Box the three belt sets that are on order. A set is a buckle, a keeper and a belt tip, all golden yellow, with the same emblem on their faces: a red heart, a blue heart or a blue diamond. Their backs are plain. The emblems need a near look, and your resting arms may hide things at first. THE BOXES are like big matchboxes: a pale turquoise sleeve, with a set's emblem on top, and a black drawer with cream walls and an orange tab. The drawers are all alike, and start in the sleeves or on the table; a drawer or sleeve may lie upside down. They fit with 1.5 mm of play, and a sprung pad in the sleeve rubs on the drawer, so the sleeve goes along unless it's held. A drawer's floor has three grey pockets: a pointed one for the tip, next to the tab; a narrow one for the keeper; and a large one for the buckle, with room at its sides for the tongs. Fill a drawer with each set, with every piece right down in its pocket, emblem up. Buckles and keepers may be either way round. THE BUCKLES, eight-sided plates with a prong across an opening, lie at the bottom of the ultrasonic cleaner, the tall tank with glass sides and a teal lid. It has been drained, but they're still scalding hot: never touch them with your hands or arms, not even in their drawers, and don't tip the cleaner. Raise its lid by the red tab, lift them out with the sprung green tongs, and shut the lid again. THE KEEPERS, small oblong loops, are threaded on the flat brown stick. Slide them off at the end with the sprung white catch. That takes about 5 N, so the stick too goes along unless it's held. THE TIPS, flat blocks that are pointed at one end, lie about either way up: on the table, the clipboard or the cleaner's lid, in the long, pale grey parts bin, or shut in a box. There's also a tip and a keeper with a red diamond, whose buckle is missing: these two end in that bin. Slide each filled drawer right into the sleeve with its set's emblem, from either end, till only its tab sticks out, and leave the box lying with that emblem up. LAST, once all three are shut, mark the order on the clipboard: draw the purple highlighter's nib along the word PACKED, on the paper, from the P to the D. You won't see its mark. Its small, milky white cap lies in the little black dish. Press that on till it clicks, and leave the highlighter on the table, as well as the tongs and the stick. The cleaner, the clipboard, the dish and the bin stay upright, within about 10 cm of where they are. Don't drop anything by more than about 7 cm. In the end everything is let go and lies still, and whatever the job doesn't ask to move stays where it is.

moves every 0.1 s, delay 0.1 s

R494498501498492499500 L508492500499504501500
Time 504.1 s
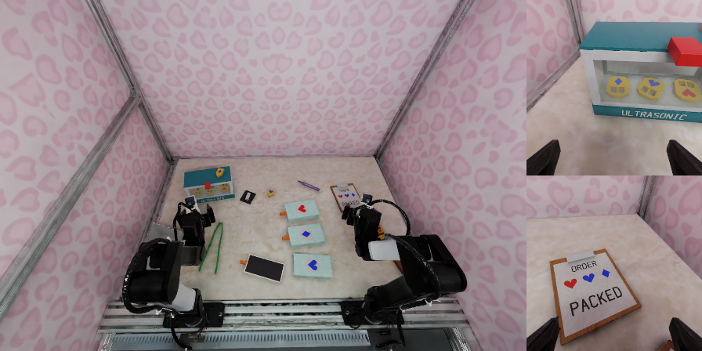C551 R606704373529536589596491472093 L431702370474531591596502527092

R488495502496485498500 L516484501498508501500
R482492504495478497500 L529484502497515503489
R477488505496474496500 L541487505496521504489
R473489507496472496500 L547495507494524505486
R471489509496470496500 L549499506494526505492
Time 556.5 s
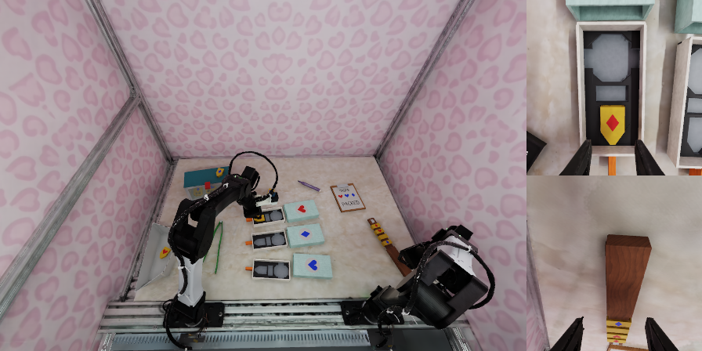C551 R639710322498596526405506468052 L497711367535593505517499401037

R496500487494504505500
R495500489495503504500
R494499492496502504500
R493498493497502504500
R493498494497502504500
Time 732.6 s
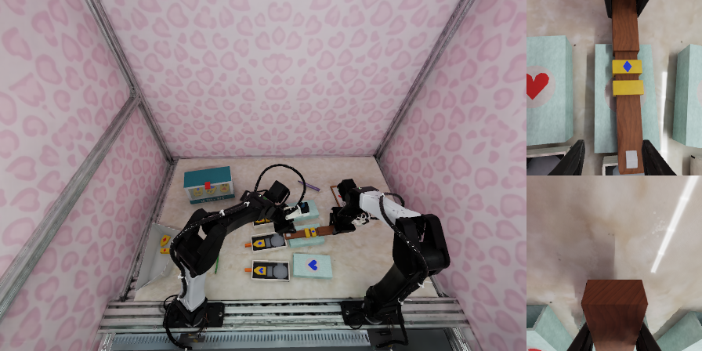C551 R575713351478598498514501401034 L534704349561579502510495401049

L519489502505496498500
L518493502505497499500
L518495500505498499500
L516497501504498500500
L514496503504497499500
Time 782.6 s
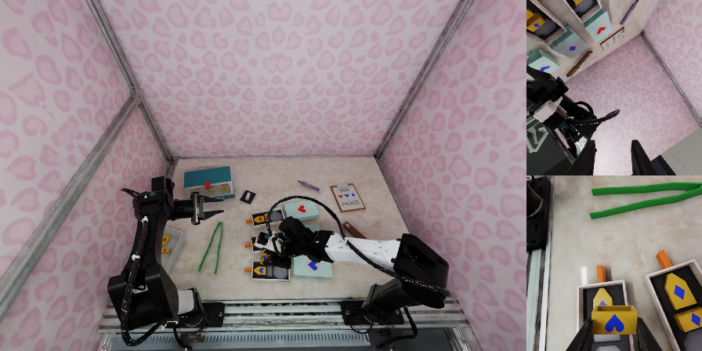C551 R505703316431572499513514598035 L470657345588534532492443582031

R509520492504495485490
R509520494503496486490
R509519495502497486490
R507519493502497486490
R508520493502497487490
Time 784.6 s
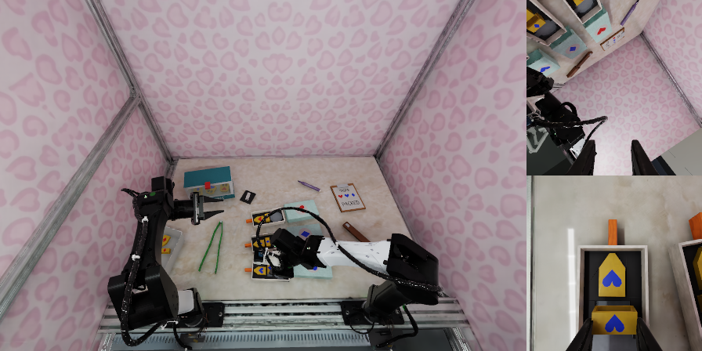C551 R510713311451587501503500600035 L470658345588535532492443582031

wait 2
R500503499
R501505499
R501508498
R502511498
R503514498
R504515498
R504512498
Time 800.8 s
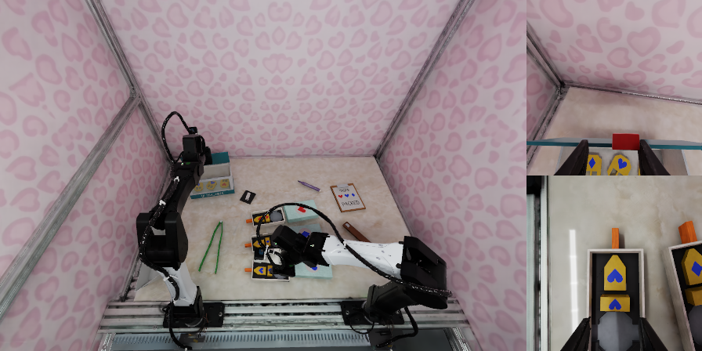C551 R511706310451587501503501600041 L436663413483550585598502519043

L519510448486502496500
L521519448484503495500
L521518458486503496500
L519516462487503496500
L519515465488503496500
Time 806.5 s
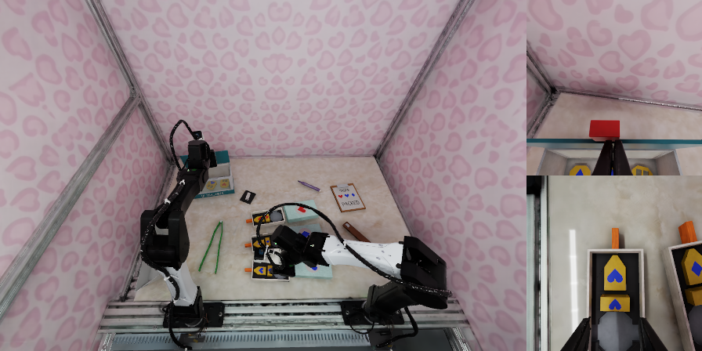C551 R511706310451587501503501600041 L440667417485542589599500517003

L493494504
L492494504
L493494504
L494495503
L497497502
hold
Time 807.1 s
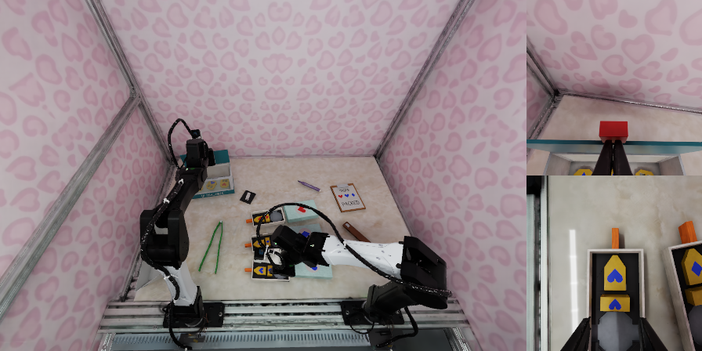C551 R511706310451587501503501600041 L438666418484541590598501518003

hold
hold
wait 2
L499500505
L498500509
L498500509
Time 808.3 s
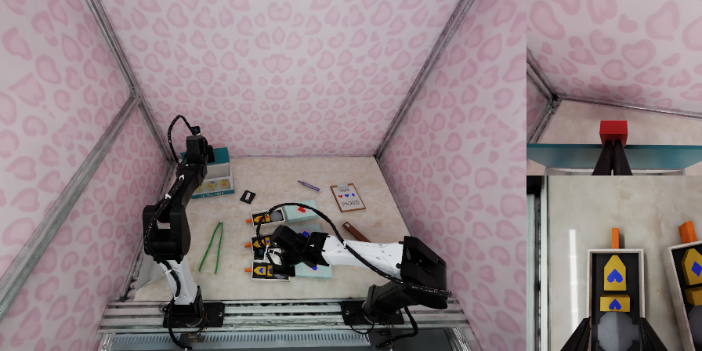C551 R511706310451587501503501600041 L437666422484541590598501517003

L498501508
L499501504
hold
hold
hold
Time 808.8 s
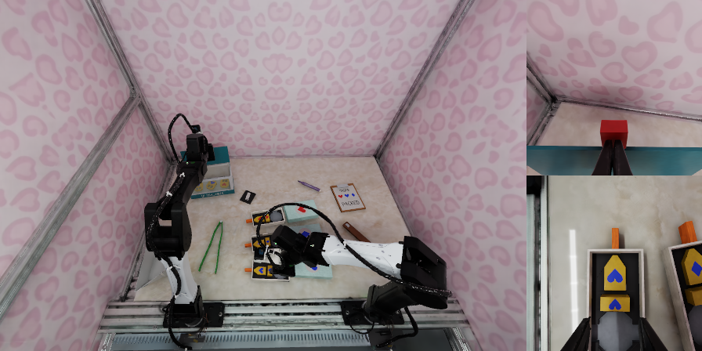C551 R511706310451587501503501600041 L436666425484541590598501517003

L504495486499501500534
L508489473499501500534
L510486465499501500518
L513484455493502500509
L512484452487503500509
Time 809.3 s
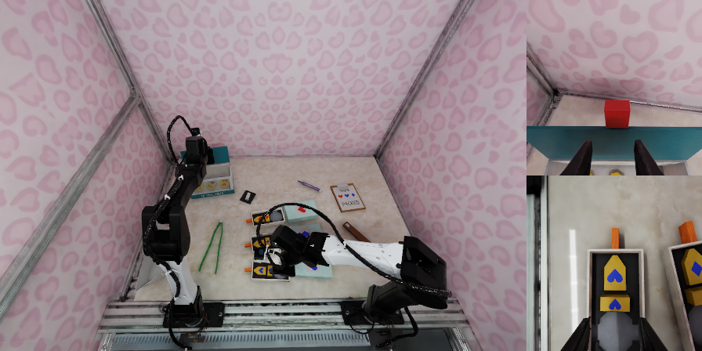C551 R511706310451587501503501600041 L437666419484544588599501517039

L515495451480504500507
L515504451475505499500
L515505451473505499500
L515505448472505499500
L515503446471505499506
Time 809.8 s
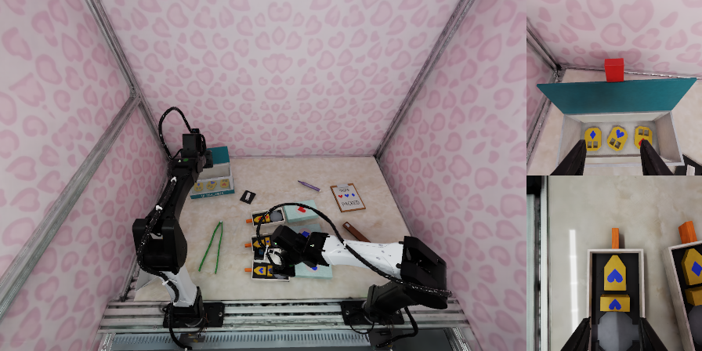C551 R511706310451587501503501600041 L439663405487563576599504513047

L515505445470506500506
L515509442469506500505
L515518440466506500500
L515525437467506499505
L515524435470507499500
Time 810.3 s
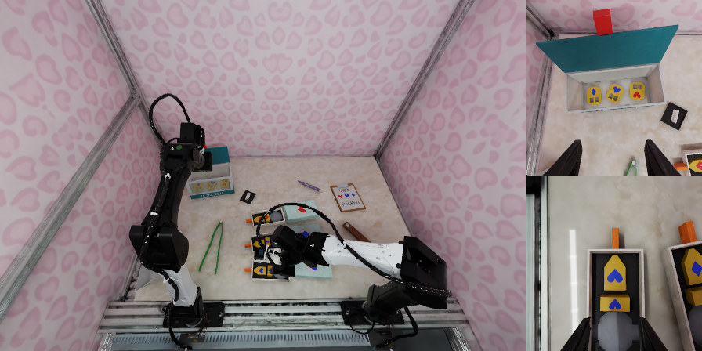C551 R511706310451587501503501600041 L444659390492582557600505506055

L514520437474506499500
L514514438479507499500
L514511437483507499500
L514510435486507499500
L512519442484506499500
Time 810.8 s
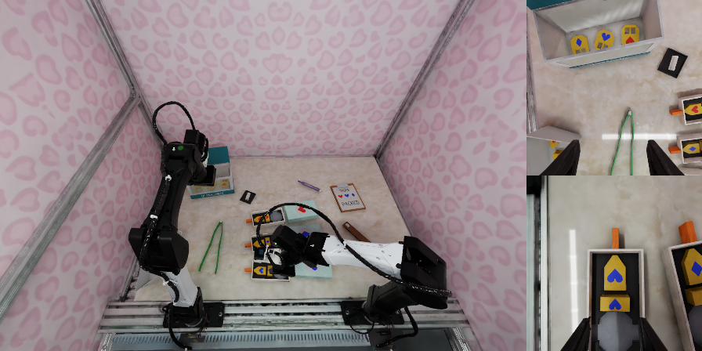C551 R511706310451587501503501600041 L448665371497594534600504498058

L511530451482505500500
L509537460480504500500
L507544465478503501500
L506545469478503501500
L505545473478502501500
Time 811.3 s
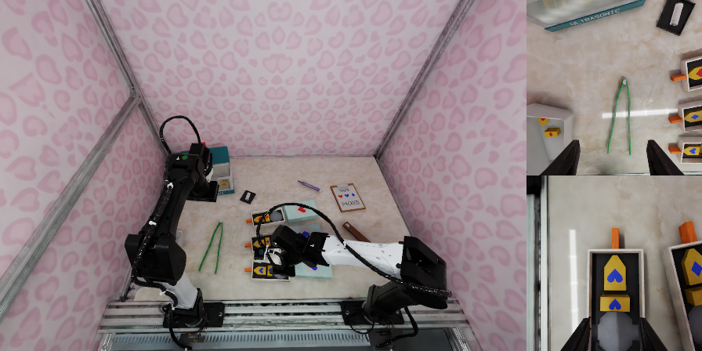C551 R511706310451587501503501600041 L451674359499598519600502493058

L505549474476502501500
L505550474475502502500
L505546473476503502500
L505546472476503502500
L504544471477503501500
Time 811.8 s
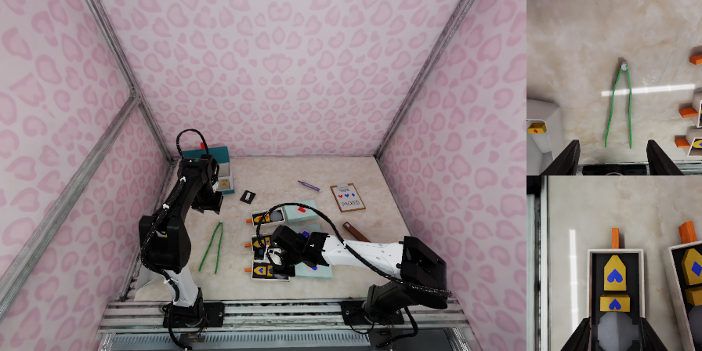C551 R511706310451587501503501600041 L452690355498600496600501491058

L504542471477502501500
L504531474482502501500
L504525475483502501500
L503521475484502502500
L503522474484501502500
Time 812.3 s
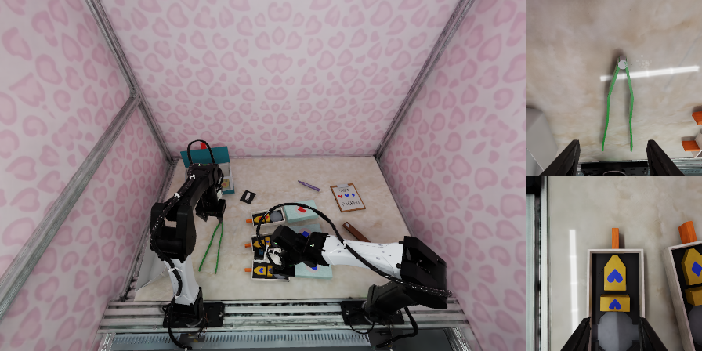C551 R511706310451587501503501600041 L452702353498598481599500489058

L502521474484501502500
L502517474485501502500
L502514474486501501500
L502513474486501501500
L502513473486501501500
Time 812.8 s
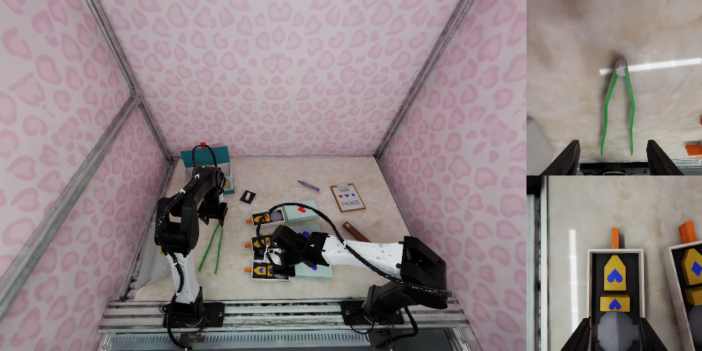C551 R511706310451587501503501600041 L453708352498597474599499488058

L502514473485501502500
L502512473486501502500
L502508474487501502500
L501505475488501502500
L501503475489501502500
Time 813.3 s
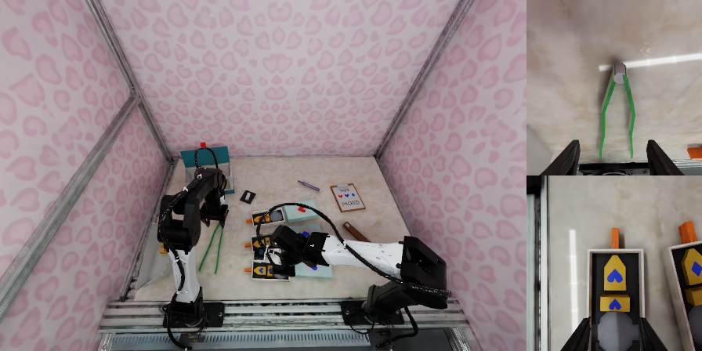C551 R511706310451587501503501600041 L453711351498596471599499488058

L501503475489501502500
L501503475489501502500
L500502477490501501500
L499500482492500501500
L499499489495500501500
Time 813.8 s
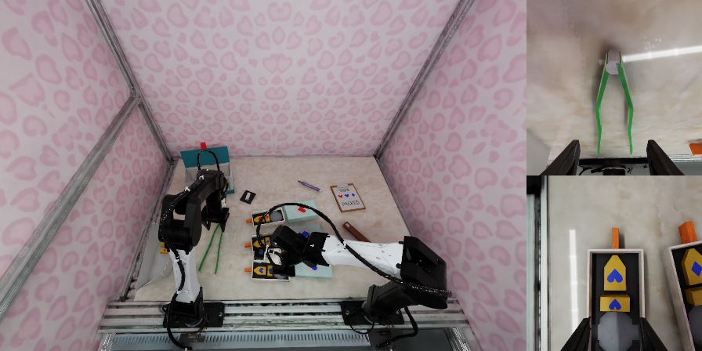C551 R511706310451587501503501600041 L454712347496594465599499487058

L499498494497499501500
L500499497
hold
hold
hold
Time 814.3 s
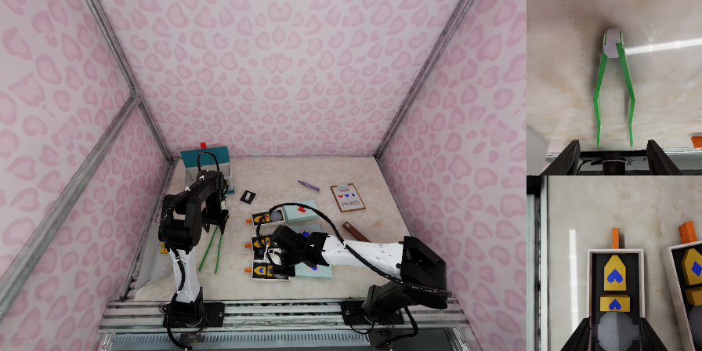C551 R511706310451587501503501600041 L453711345496592462599499487058

hold
L500508499
L500514497
L500515498
L500515502
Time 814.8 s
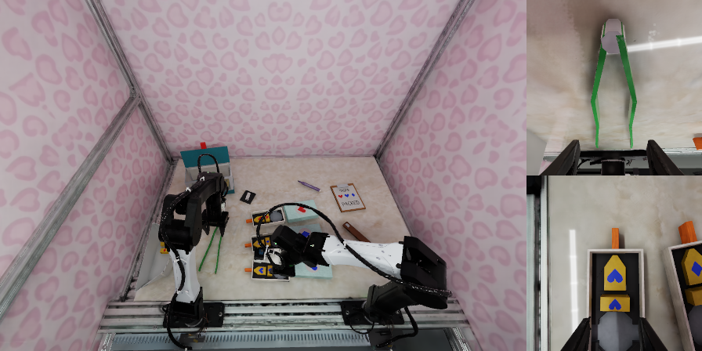C551 R511706310451587501503501600041 L453713342496591459599499488058

L501514505504500499500
L501514504503500499500
L501513505503500499500
L501509506503500499500
L501509505503500499500
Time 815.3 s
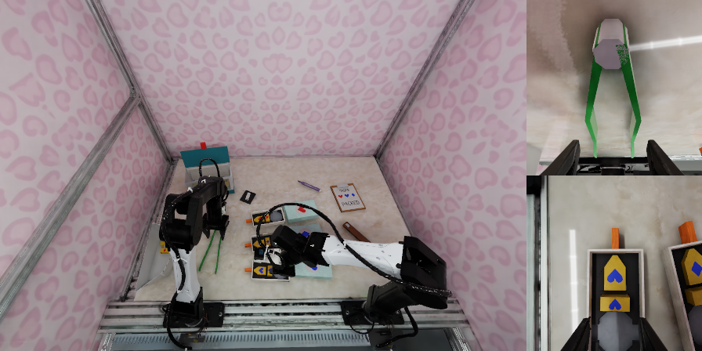C551 R511706310451587501503501600041 L453717341496591459599499488058

L501510505503500499500
L501511504503500499500
L501509504503500499500
L501506505503500499500
L501504506503500499500
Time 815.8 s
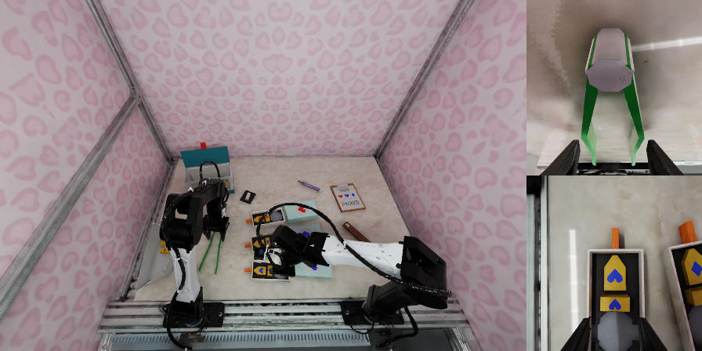C551 R511706310451587501503501600041 L453720341496591459599499488058

L501503506
L501503505
L501503505
L501502504
L500501502
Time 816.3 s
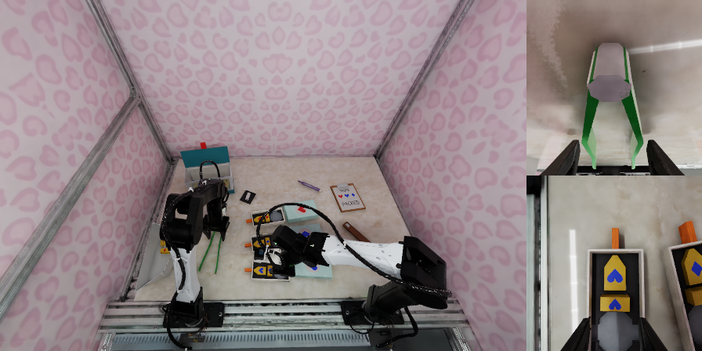C551 R511706310451587501503501600041 L453721342496592461599499488058

L500501501
hold
hold
hold
hold
L500500499500500500460
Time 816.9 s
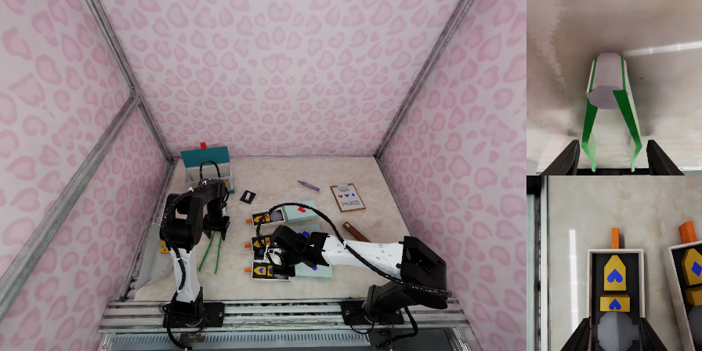C551 R511706310451587501503501600041 L453721343496592462599499488058

L500500499500500500460
L500500500500500500470
L499499500500500500489
L500499500500500500491
L500499500500501500491
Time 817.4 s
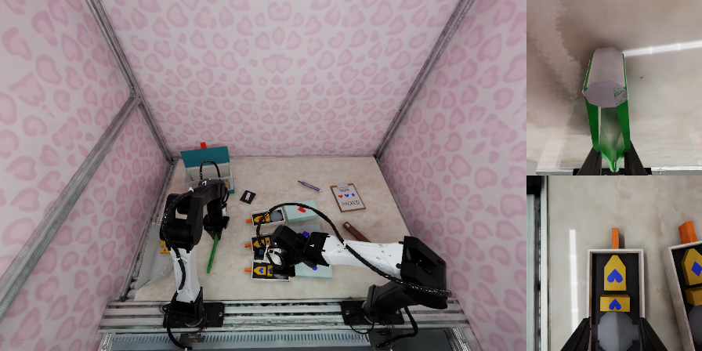C551 R511706310451587501503501600041 L453721342497592462599499488019

L500499500500501500491
L500485500502500500490
L499472500504500500490
L499456500507500499490
L500441501510500499490
L500431505515500498490
L500428506518500498490
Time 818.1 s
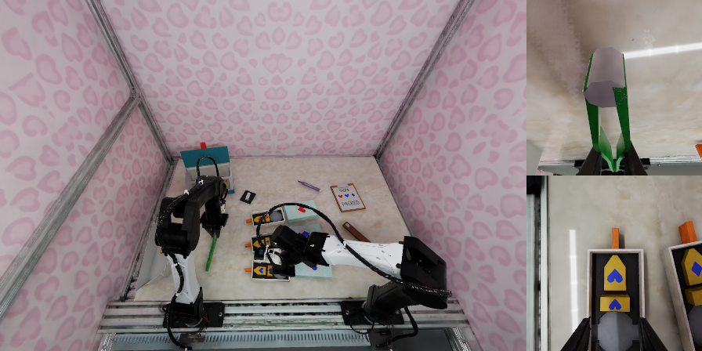C551 R511706310451587501503501600041 L454712343497594467599499488019

L498429507521499498490
L498430509523499498490
L498430511525499498490
L498431512527499498490
L498430513528499498490
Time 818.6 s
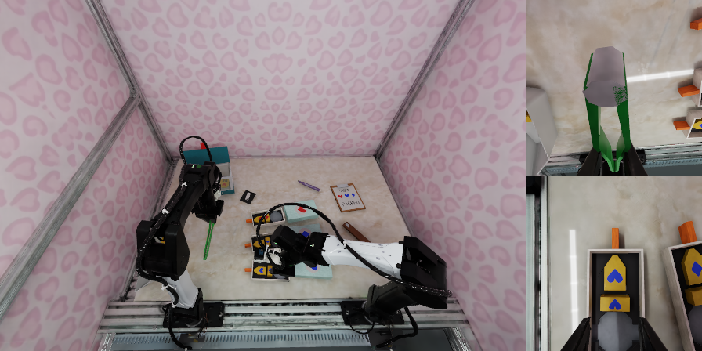C551 R511706310451587501503501600041 L454688346501600493599499487019

L498430514529498498490
L498429516530498497490
L498428517530498497490
L497427518531498497490
L497426520532497497490
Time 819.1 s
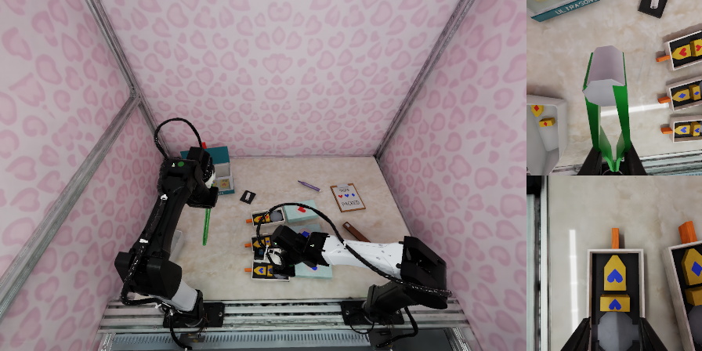C551 R511706310451587501503501600041 L455663351505596527599499487019

L497430532531497498490
L497433545531496498490
L497448556527495499490
L496466561521495500490
L496478562517494500490
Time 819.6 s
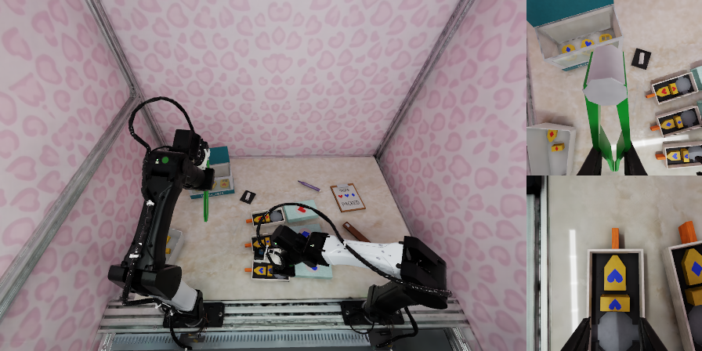C551 R511706310451587501503501600041 L455646363506587549599500488019

L495479548515495500490
L495474547519495500490
L495470549522495500490
L495469558525495499490
L495471550522495499490
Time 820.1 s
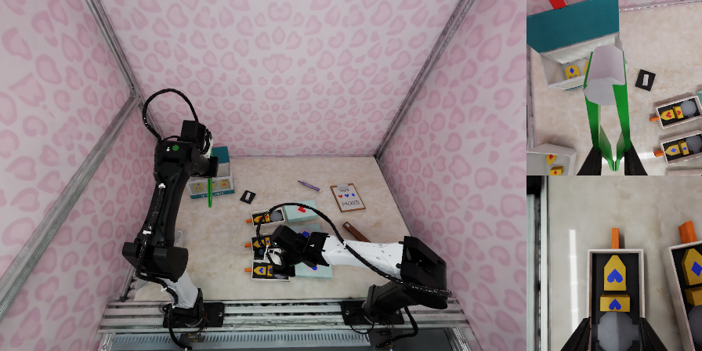C551 R511706310451587501503501600041 L455648376505584553599501490019

L495472552524495499490
L496468555528495499490
L496467560531495499490
L495469559531495498490
L495468556531495498490
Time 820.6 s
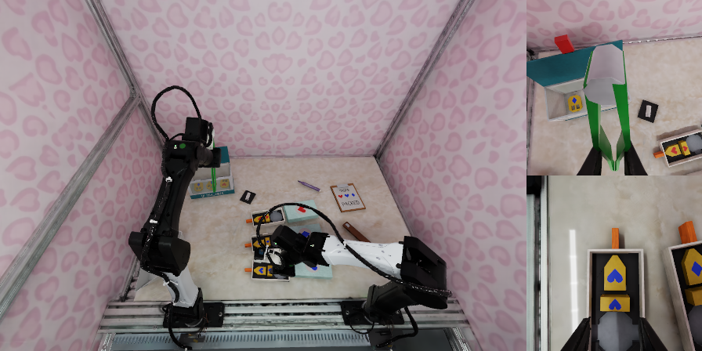C551 R511706310451587501503501600041 L456649391504575566600502492019

L495465550531495498490
L495462542528496498490
L495460536527496498490
L494459532526496498490
L494462529524496499490
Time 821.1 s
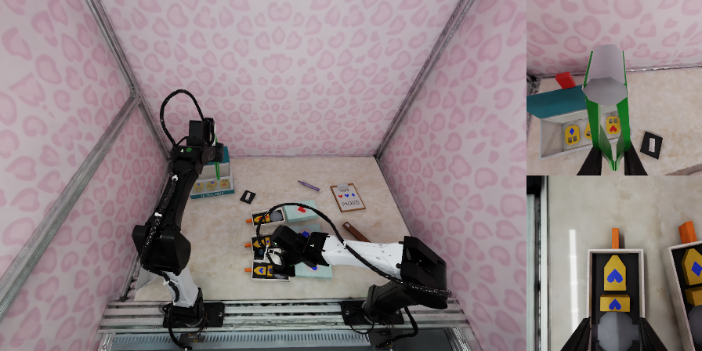C551 R511706310451587501503501600041 L456649403504562579600501494019

L493461526523496499490
L493459524522496498490
L494461523522496498490
L494463522521497498490
L494466520519497499490
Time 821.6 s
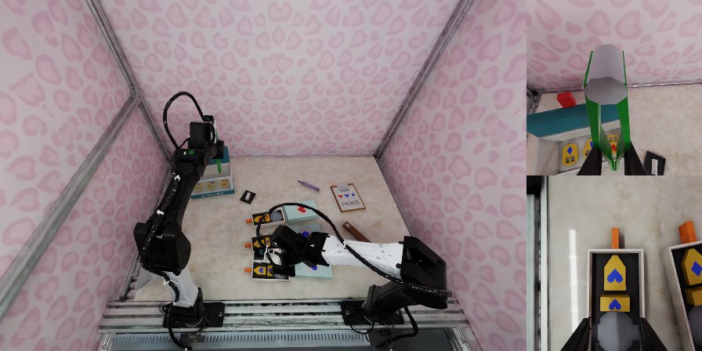C551 R511706310451587501503501600041 L456648408503554584600501495019

L493465516517497499490
L494465514516497499490
L493467512515497499490
L493469511514497499490
L493470510513497499490
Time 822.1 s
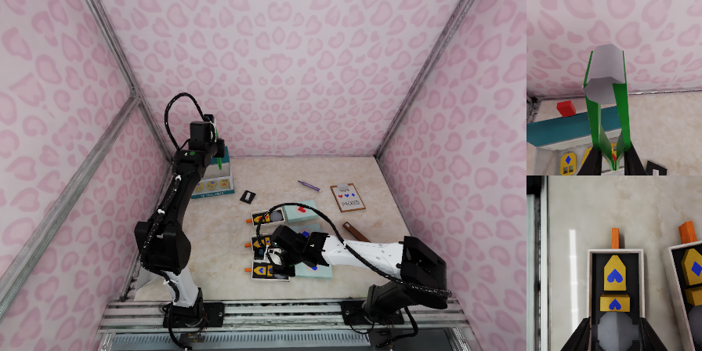C551 R511706310451587501503501600041 L456647410503550587600501495019

L494472509512497499490
L497475507510498499490
L499479505509499499490
L500483503507500499490
L500487501505500499490
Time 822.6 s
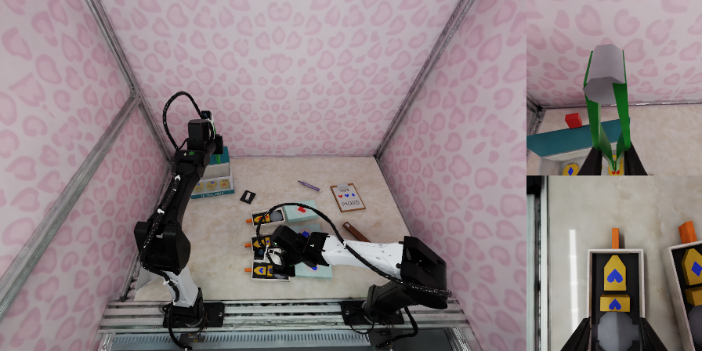C551 R511706310451587501503501600041 L454642413501543590600501498019

L500492499
L500495498
L500496497
L500497497
L500497497
L500497497
L500497497
L501498498
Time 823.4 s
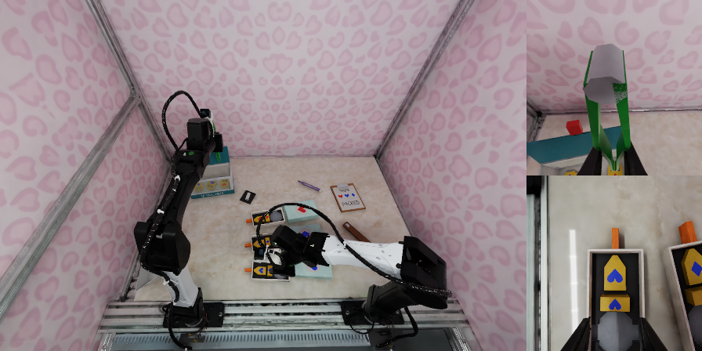C551 R511706310451587501503501600041 L454640413501540592600501498019

hold
L501502499
L501503500
L501502500
L501502500
L501502500
L501502500
L501502500
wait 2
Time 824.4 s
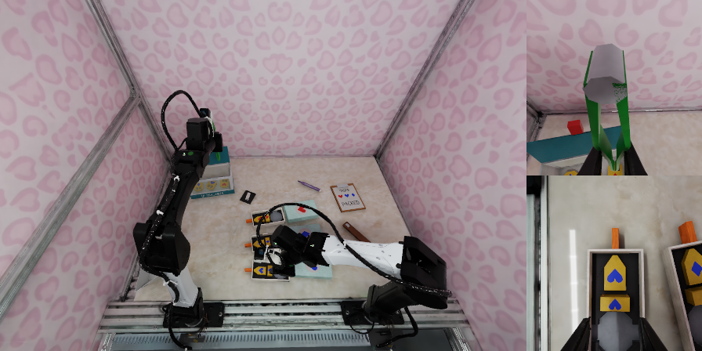C551 R511706310451587501503501600041 L454639413501539592600501498019

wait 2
L503514500
L506527500501501500490
L506538501
L504536503504500500490
L503529505507500500490
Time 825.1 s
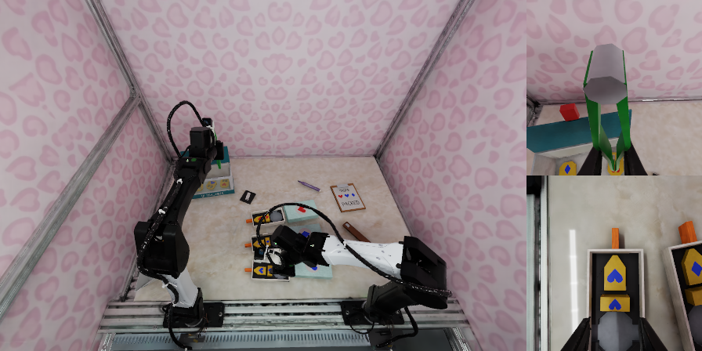C551 R511706310451587501503501600041 L454652412501545590600501498019

L503525505509500500490
L503511505510500500490
L503509505509500500505
L503507506509500500500
L503512505508500500500
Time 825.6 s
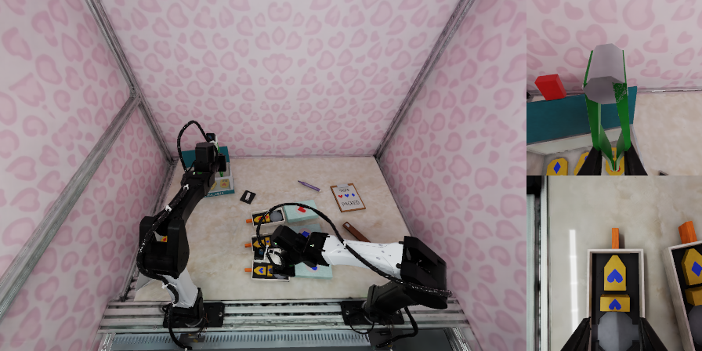C551 R511706310451587501503501600041 L454666411501543590600501498019

L503514504506500500514
L503513505505500500505
L503511505504500500500
L503510505503500501495
L503513505502500501510
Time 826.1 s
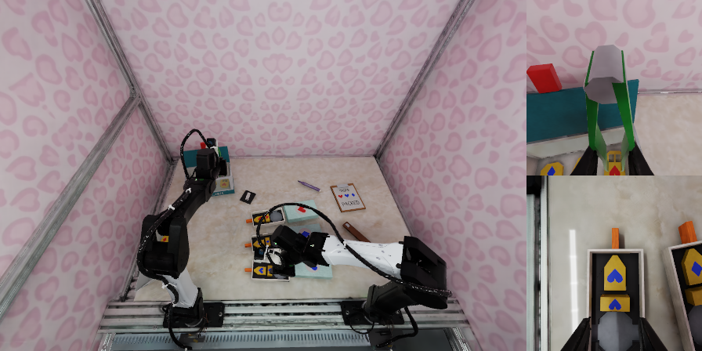C551 R511706310451587501503501600041 L454670412501539592600500498026

L503516504501500501510
L503519504501500501505
L503521504
L503522505
L503520505
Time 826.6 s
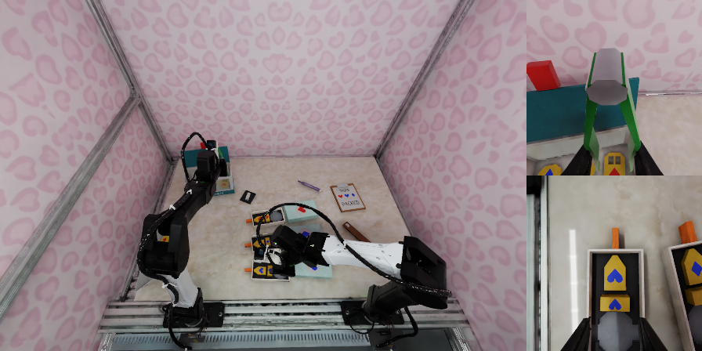C551 R511706310451587501503501600041 L454672412501537593600500498036

L503517504
L503515504
L503513503
L503514503
L503515503
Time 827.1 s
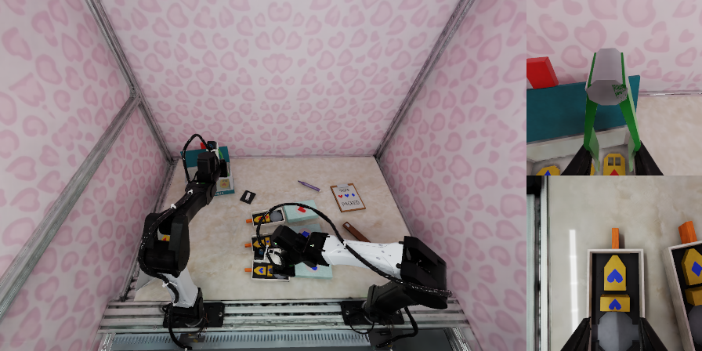C551 R511706310451587501503501600041 L454673412501537593600500498036

L502513502
L501509501
hold
L500497501
L500498501
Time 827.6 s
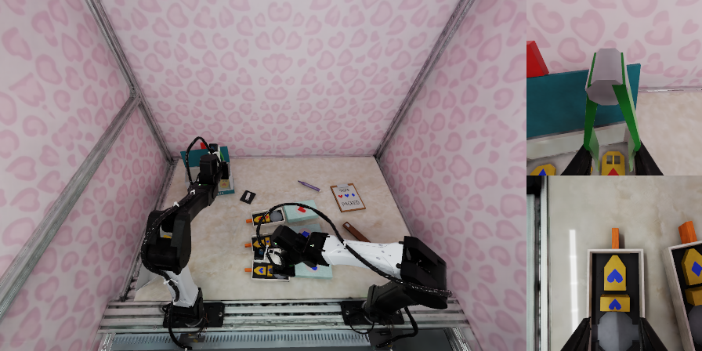C551 R511706310451587501503501600041 L455677412501538593600501499036

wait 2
L497502500
L495505500
L494506500
L496506500
L498505500
